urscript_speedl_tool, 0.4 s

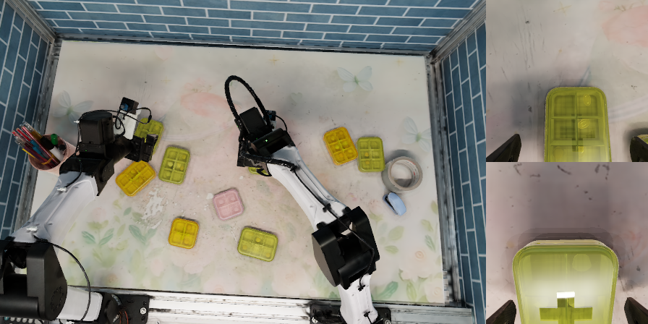R 57 922 228, 2 99 16, 99 0 -12, 88. L -276 881 287, 22 78 59, 94 -1 -34, 88. Camera 948, 0 97 23, 100 0 0

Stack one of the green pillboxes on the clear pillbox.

speedl(in_tool([-0.001, 0.001, 0.003, 0.00, 0.02, 0.02]), a=5) # right
rq_move(43) # right
speedl(in_tool([0.000, 0.000, 0.000, 0.00, 0.00, 0.00]), a=5) # left
rq_move(11) # left
